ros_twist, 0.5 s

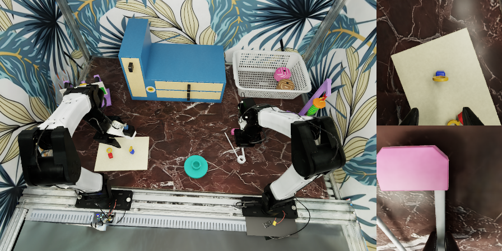R 246 -226 13, 1 3 -100, 8 -100 -3, 6. L 199 264 101, -9 -39 -92, -97 25 -1, 43. Camera -173 6 848, 52 0 -86, 4 -100 2

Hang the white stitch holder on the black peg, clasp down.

right_twist: {linear: {x: -0.001, y: 0.000, z: 0.030}, angular: {x: 0.00, y: 0.00, z: 0.51}}
right_gripper: {position: 0.000}
left_twist: {linear: {x: 0.000, y: 0.000, z: 0.000}, angular: {x: 0.00, y: 0.00, z: 0.00}}
left_gripper: {position: 0.043}
